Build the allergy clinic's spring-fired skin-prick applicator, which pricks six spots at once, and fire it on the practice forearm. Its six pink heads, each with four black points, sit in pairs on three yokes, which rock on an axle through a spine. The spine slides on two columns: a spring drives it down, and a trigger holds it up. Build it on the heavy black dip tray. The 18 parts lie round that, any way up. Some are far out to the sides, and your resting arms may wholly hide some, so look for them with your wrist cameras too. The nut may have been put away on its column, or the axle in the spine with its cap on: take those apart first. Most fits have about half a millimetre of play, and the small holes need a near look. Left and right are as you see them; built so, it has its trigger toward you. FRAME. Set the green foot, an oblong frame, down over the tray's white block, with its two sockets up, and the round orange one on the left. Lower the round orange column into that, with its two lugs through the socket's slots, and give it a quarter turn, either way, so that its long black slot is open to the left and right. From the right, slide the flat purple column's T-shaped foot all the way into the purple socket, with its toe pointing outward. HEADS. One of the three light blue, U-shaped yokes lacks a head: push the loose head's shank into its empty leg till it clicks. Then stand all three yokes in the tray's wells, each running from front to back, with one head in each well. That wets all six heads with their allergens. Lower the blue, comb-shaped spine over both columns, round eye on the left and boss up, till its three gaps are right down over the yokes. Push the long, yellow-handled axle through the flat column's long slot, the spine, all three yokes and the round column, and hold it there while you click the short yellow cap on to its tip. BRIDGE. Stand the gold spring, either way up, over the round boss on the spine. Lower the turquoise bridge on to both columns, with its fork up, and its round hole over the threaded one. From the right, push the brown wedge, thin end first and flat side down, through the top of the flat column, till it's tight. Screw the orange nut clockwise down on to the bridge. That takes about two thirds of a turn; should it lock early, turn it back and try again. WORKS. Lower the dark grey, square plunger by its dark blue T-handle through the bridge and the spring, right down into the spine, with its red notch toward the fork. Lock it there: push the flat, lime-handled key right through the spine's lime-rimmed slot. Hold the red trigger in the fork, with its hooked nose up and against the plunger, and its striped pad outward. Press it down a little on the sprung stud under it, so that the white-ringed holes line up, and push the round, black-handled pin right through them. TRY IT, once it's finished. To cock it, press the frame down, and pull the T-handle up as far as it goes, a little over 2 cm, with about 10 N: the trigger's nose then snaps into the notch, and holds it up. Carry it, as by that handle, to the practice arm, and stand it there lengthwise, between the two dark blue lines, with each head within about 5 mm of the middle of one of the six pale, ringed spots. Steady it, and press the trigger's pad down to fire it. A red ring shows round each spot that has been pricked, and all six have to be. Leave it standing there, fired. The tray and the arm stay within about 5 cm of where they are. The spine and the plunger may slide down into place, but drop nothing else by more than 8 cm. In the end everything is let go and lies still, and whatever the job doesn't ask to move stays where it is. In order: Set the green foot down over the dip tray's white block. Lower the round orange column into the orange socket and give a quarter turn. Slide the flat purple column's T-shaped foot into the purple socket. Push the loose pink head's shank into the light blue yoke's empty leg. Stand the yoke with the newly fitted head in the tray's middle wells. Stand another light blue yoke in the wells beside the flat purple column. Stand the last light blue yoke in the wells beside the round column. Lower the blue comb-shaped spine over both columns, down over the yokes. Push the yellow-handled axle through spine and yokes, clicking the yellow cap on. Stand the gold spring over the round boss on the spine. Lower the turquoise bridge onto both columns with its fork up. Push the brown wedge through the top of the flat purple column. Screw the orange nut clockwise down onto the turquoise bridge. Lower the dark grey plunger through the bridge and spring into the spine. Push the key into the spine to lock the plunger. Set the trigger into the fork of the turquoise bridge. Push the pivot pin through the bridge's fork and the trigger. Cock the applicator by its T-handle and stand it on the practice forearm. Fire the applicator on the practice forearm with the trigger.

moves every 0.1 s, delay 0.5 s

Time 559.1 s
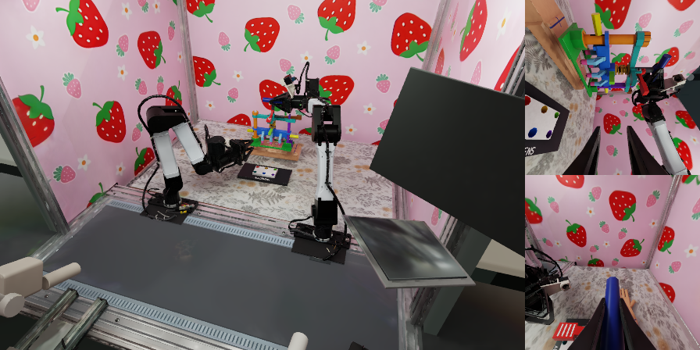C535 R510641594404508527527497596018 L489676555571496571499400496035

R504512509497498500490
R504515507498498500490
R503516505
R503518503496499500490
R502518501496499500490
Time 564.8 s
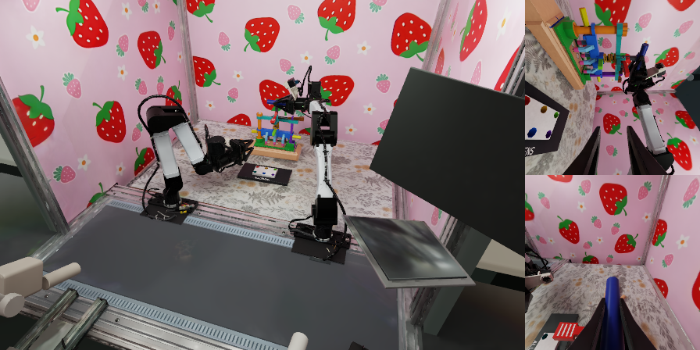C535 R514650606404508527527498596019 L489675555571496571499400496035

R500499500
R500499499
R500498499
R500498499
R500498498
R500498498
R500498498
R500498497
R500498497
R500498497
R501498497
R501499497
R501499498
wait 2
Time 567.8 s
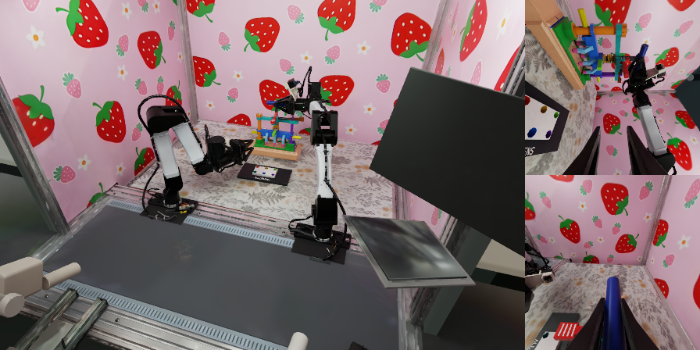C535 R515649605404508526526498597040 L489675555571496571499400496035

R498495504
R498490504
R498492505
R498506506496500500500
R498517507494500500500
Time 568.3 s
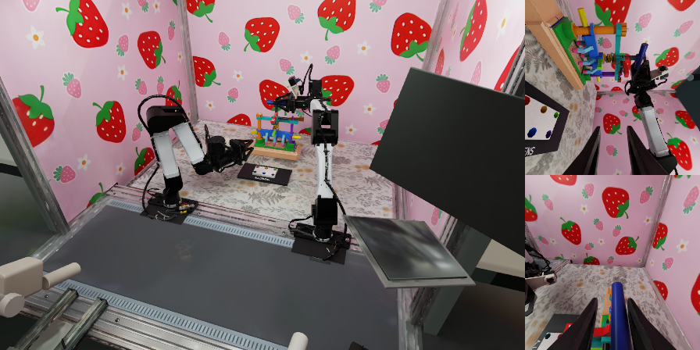C535 R515647604404507526526497597041 L489675555571496571499400496035

R498526508493500500500
R498527509493500500500
R498526509493500500500
R498526509493500500500
R499523507494500500500
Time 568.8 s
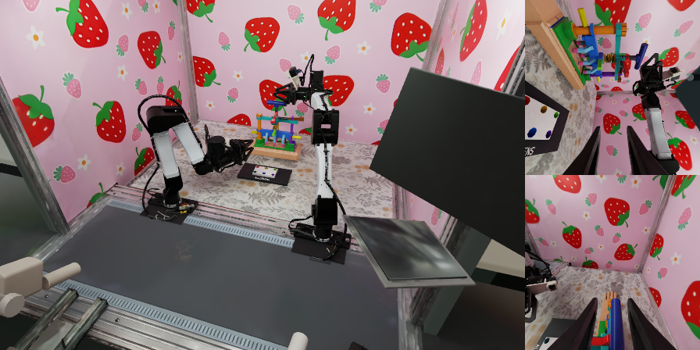C535 R515636603404506526526491596041 L489675555571496571499400496035

R499513504497500500500
hold
R500498500
R501498500
R500497500
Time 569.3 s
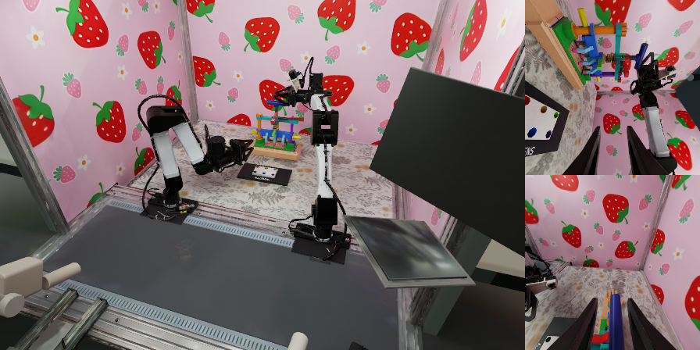C535 R515642605404507526526497597041 L489675555571496571499400496035

R500498500
R500498500
R500498500
R500498500
R500498500
R500498500
R500498500
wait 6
R502498499498500500500 L502503500502502504515
R503497498496499500500 L504506500504504509515
R509492498496500500500 L505507504508506514508
R514492498496500500500 L505507508511508518500
R518499500492504499500 L504504513513509520500
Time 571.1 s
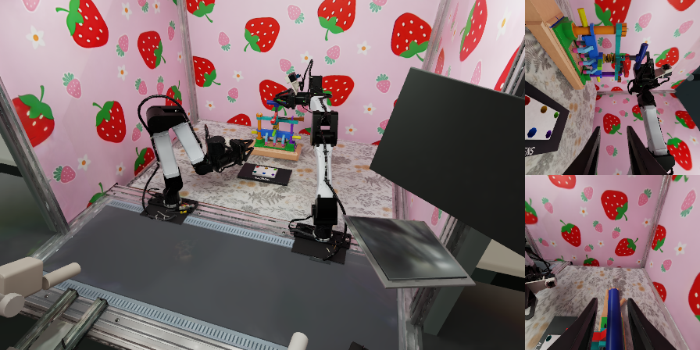C535 R515643605404507526526498597041 L489675555571496571499400496035

R519505502488508498500 L504502513515511521500
R511507500483511496460 L504500513516512522500
R502502497482514494460 L504501513517513523500
R498494492482516492481 L504502513517514524500
R498489487482518491500 L503502514517515524500
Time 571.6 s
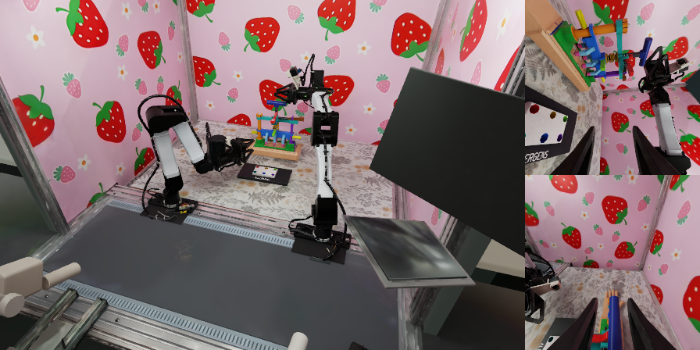C535 R517635604404507528527496596041 L490678558573502568513402488049

R495485483483519490500 L503502514518516523500
R495485481483520490500 L502502514518516522500
R496493482482521489500 L503502513518517522500
R499503485480522489500 L503503514518517522500
R500511487480523488500 L503505516518518521500
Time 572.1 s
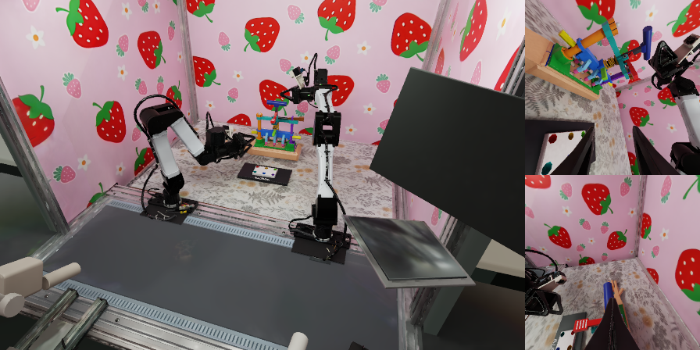C535 R521639606411521540543514589000 L490678567578509561535412468049

R501512486482523487500 L502508516517519521500
R502508485485523486500 L501509517517519520500
R502504483487523486500 L501507516518520519500
R503506484489523486500 L501505517518521517500
R504507485491523486500 L501505518519521516500
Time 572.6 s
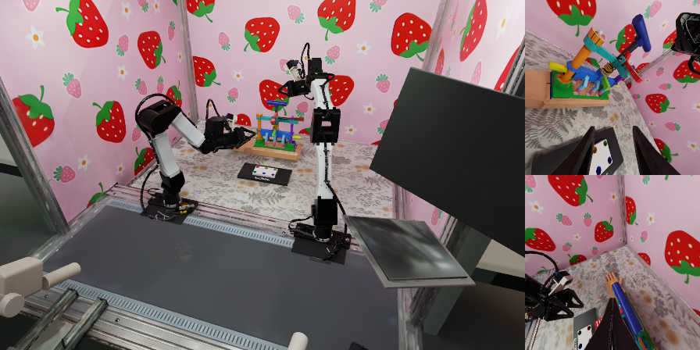C535 R518635601424537553562520576000 L489676576583516553547430447049

R504510485493523485500 L501504518519521514500
R505514485493523485500 L500504518519522513500
R505518486494521485500 L500503518518521511500
R505519488495520486500 L499502519518521509500
R504520489497518487500 L499503518517520506500
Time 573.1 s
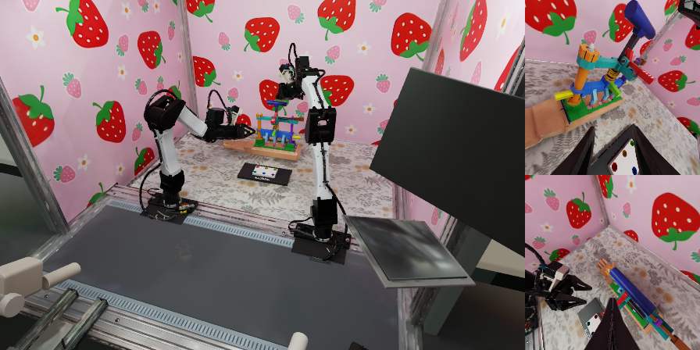C535 R515641597448560561583520552000 L488677588588525541548457423049

R503517490499516488500 L498503518516519505500
R501513492501512491500 L498502517515517503500
R500507495504508495500 L499500514513514502500
R501500498505506497500 L499500508509511500500
R503497498504504498500 L501501505506508500500
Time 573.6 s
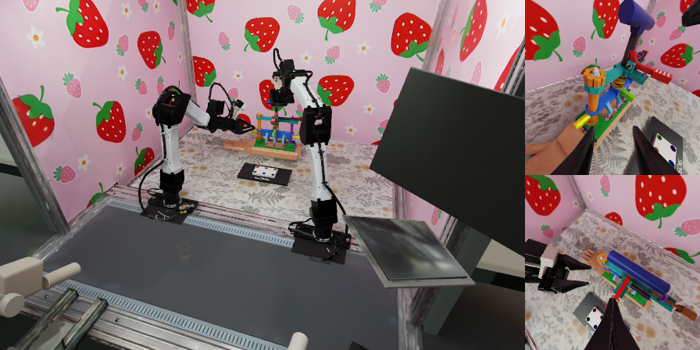C535 R513649593471573562594509533000 L488677599591529530536481409049

R503494498504503499500 L503502505503506500500
R503497495502502499500 L503502506502504499500
R502498494 L503501505501503499500
R501495496 L504502502500503499500
R501491496503501500500 L506501501500504499500
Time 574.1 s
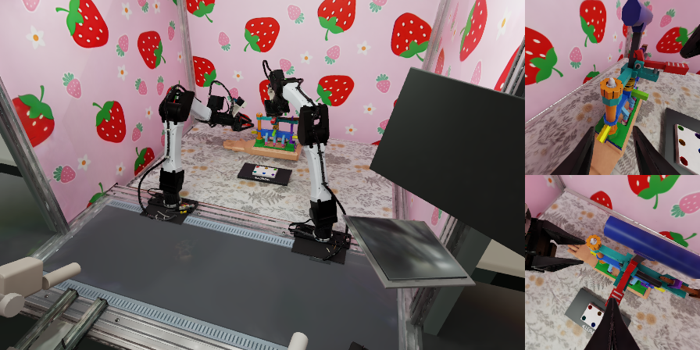C535 R511659590485578561597500524000 L488677607594528521523498403049

R501489496503501500500 L508501499500504499500
R501489496503501500500 L508501498500504499500
R501489496503501500500 L506501497500503499500
R501489496503501500500 L505500497500503499500
R501490497503500500500 L504499497
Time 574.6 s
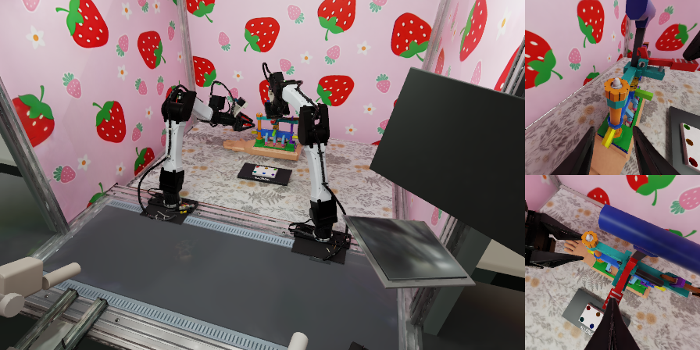C535 R512662590486579560597500522000 L489678610594527520521501402049

R500494499 L503499498
L503499498
R500503501 L502499498
R500504500 L502499499
R500504500 L502499499
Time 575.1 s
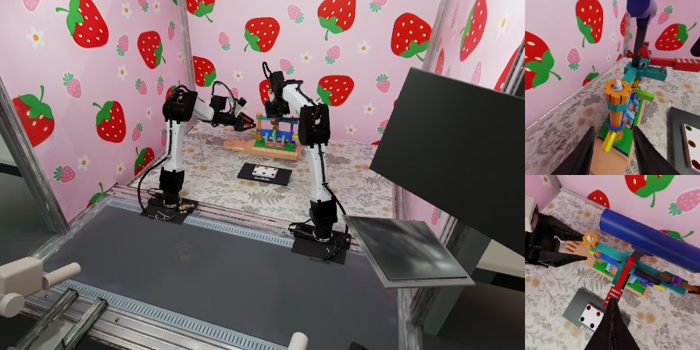C535 R512660589486577562598499522000 L490679610594527519520501402049

R500504500 L501499499
R500502500
hold
hold
hold
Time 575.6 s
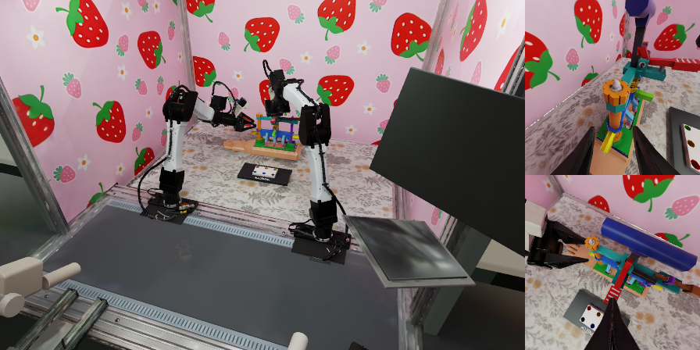C535 R512658589487576563598499522000 L491679610595527518518500402049

L502500501
L504501502
L509503503
L511504504
L509504504
L507503505
L506502506
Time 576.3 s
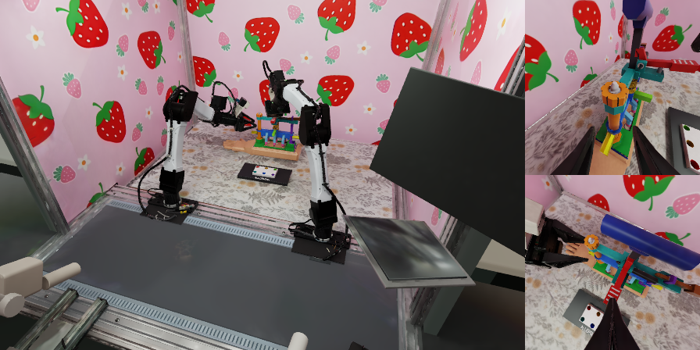C535 R512659589487577563598499522000 L491679610595526517517501402049

L507502507
L508504506
L508504506499498501500
L507505506
L504503506
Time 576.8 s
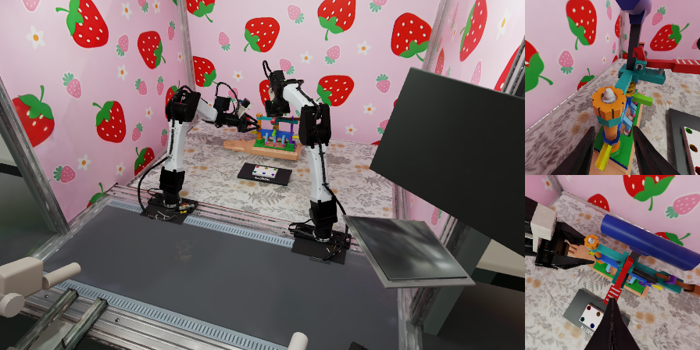C535 R512659589487577563598499522000 L495680609596526515515502401049

L501503504499497501500
L499502504499497501500
L499502505499497501500
L499502504499497501500
L499502505499497501500
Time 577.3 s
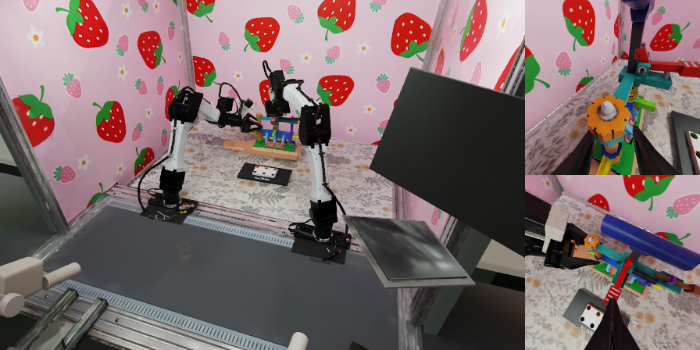C535 R512659589487577563598499522000 L499680610596526514514502401049

L499502504499497500500
L499502503
L499501501
hold
L499502499
L499502499
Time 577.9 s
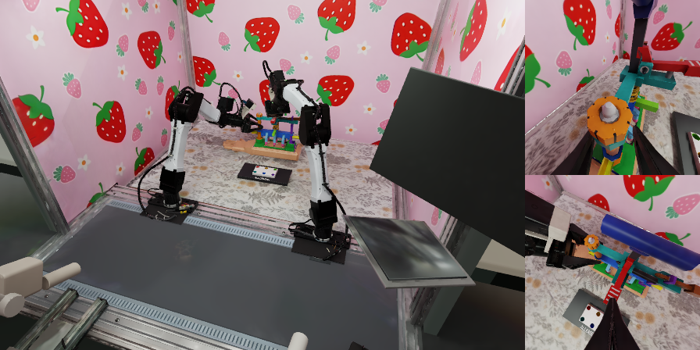C535 R512659589487577563598499522000 L499681610595526515515502401049

L499502499
L499503499
L499503498
L499503498
L499502499
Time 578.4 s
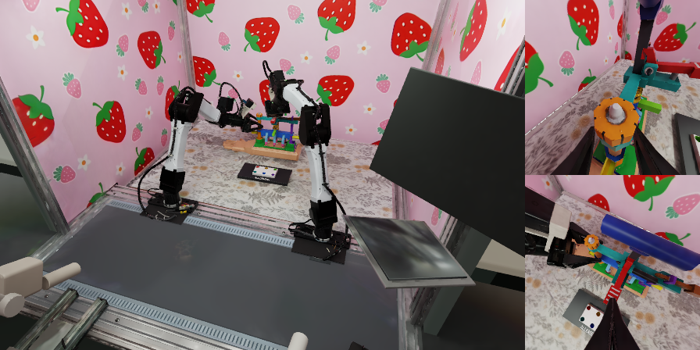C535 R512659589487577563598499522000 L499680611595526517517502401049

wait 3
L501499499500501500469
L501500500500501500469
L500499500500501500483
L500499500
hold
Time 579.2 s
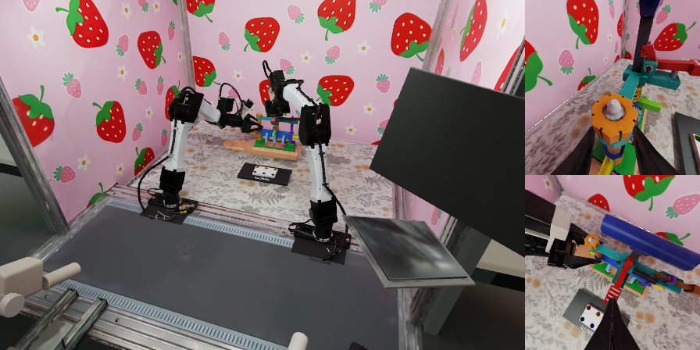C535 R512659589487577563598499522000 L499681611595526517517502401049

hold
hold
hold
hold
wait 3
R500504500
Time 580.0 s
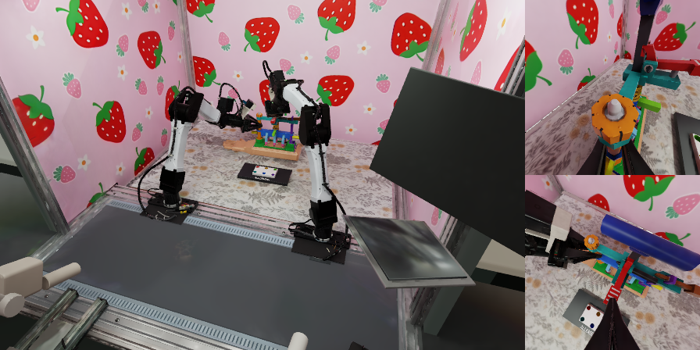C535 R512659589487577563598499522000 L499681611595526516516501401019

R500508499499500500500
R500512497498500499500
R501514496497501499500
R501513495497501499500
R500513495
R500514495497500499500
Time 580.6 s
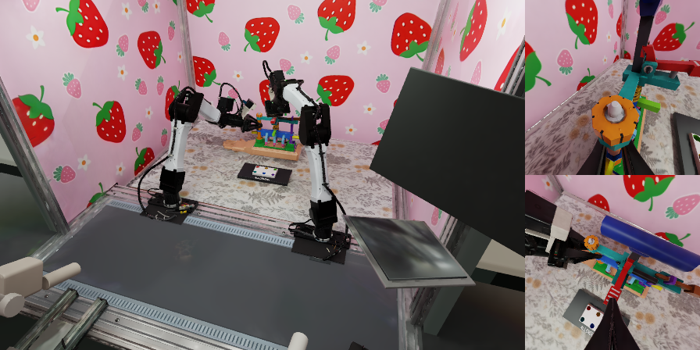C535 R512659589487576563598499522000 L499681611595526516516501401019

R501516493496500499500
R502518491495500498500
R502523489494500498500
R502527487493500497500
R502530486491500497500
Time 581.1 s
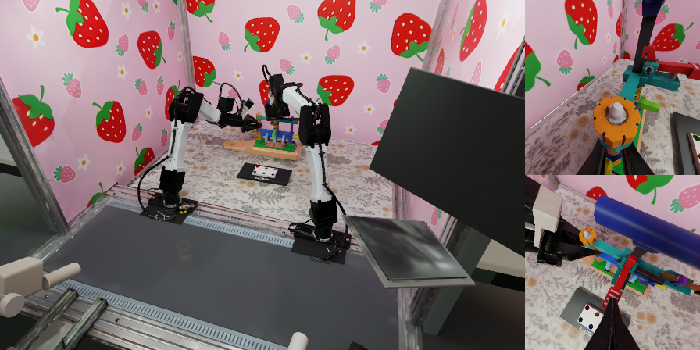C535 R512664589487578562598499522000 L499681611595526515515501401019

R503529487491500497500
R503527487490500496500
R503525487491500497500
R503524487491500497500
R502514489493500497500
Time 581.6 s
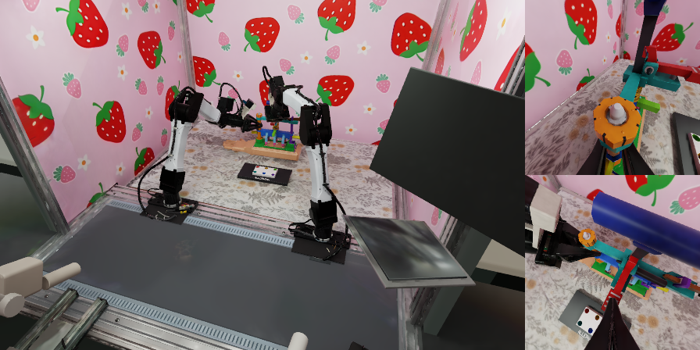C535 R512665589486576563598499522000 L499681611595526515515501401019

R502503491495501498500
R501492493497501499500
R500483495499501499500
R500480498500501500500
R499481501501501500500
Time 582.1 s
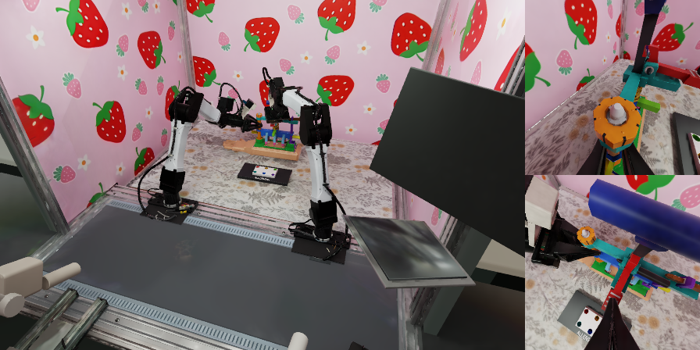C535 R512666589487576563598499522000 L499681611595526515515501401019

R499490501
R499497501
hold
hold
R499497502
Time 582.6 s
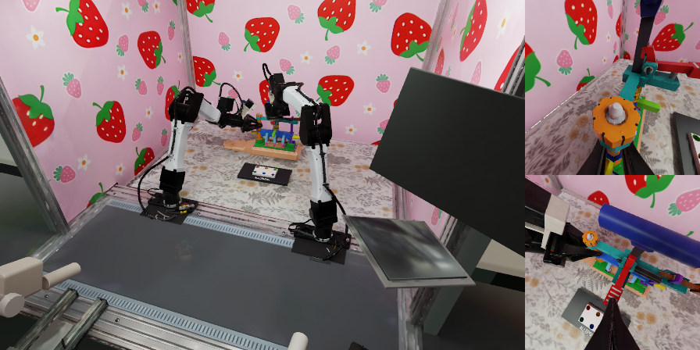C535 R512661588486576563597499522000 L499681611595526515515501401019

R499496502
R500496502
R501498501
hold
hold
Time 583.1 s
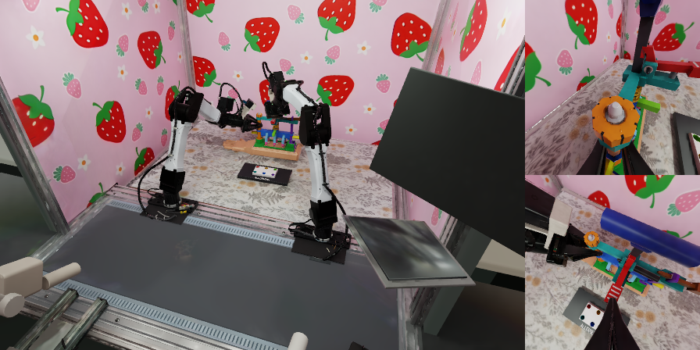C535 R512660588487577562597499522000 L499681611595526515516501401019

hold
R500506499
R501511498498500500500
R501515497497500499500
R501515496
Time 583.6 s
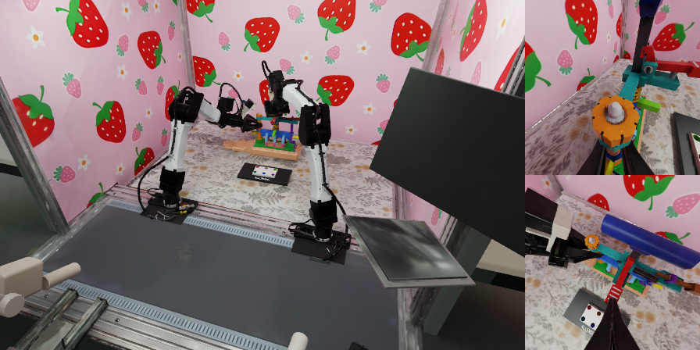C535 R512659588487577563598499521000 L499681611595526515516501401019

R501516496497500499500
R502518495497500499500
R502516494496500499500
R503522491494499498500
R504525489493499498500
R505530487492499497500
R505531486491499497500
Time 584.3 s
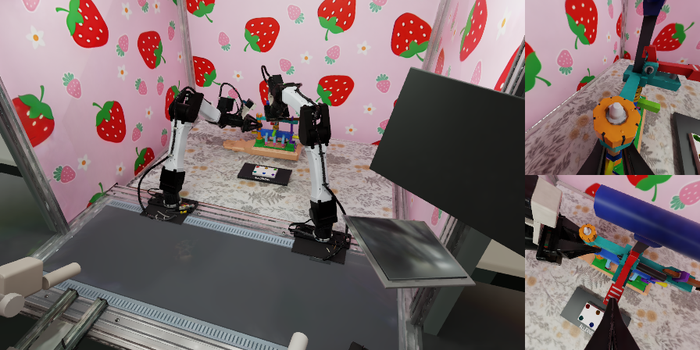C535 R512664588488579561598498521000 L499681611595526515516501401019

R505529486491500497500
R505529486491500497500
R505528486490500497500
R506528487490500497500
R505529486490499497500
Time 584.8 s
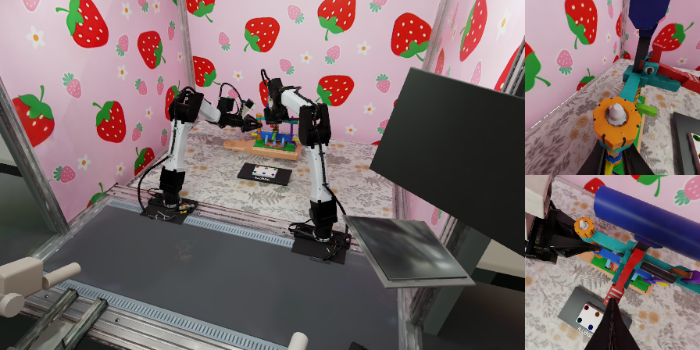C535 R512668587488579560598498521000 L499681611595526515515501401019

R504516489492500498500
R504504493495500499500
R503492495498500500500
R501480499501500501500
R500477502503500501500
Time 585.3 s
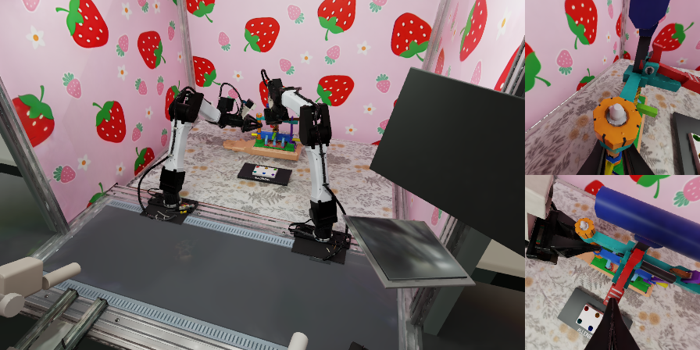C535 R512668587488578561598498521000 L499681611595526515515501401019

R500478503503500501500
R501489501
R501498500
R502503499
R501502499
hold
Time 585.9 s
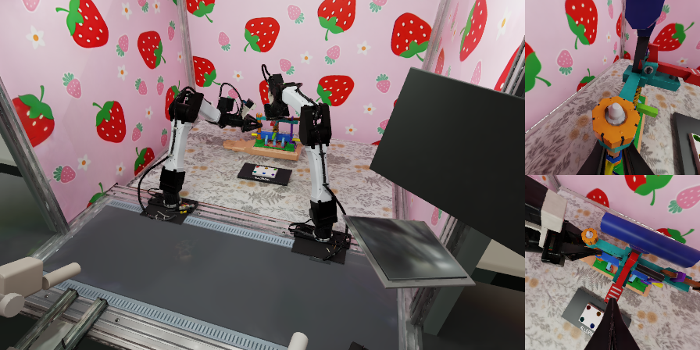C535 R512660588487576563598499521000 L499681611595526515516501401019

hold
hold
hold
hold
hold
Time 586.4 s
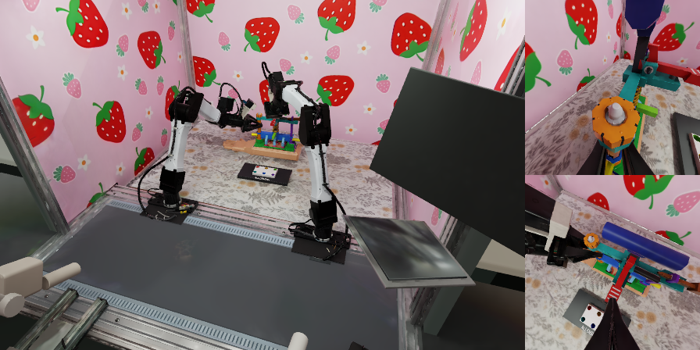C535 R512660588487577563598499521000 L499681611595526515516501401019

hold
L500500499500500500528
L500501499499500500528
L500500500500500500515
hold
hold
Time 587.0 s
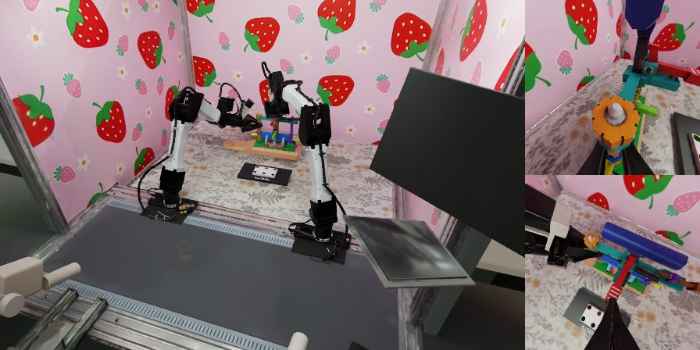C535 R512660588487577563598499521000 L499681611595526515516501401019

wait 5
R501499497 L496500498
R502497493499500500500 L493499497500501500500
R502490492501501501500 L484498494
R502482491504502502500 L475496492499502501500
R502486487507504503540 L467491489
R503491481510506504540 L465483487500503500500
R501504476510508504530 L466480484501504499500
R499510478511509505507 L468483484500504499500
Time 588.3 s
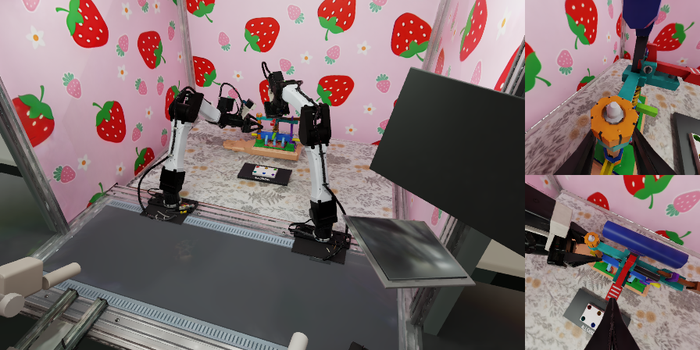C535 R512660587488577563598499521000 L499681611595526515516501401046

R497507486511508505500 L475489484499504500500
R499511491511508505500 L479491486499503500500
R500513493511508505500 L482491487499502499500
R501515492510508505500 L483491489
R500518493510507505500 L488491490
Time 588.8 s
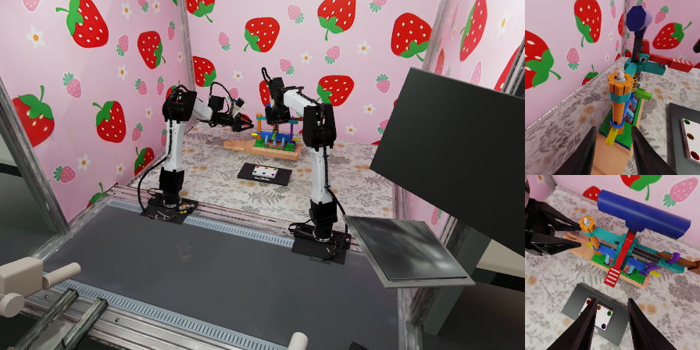C535 R513666579491576565599498516044 L485679610595527517517502401046

R501519495510507505500 L493492491
R502516496509506505500 L497493490
R502514498509506504500 L497493490
R502510499509505504500 L497493490
R501510499507504503500 L497493491
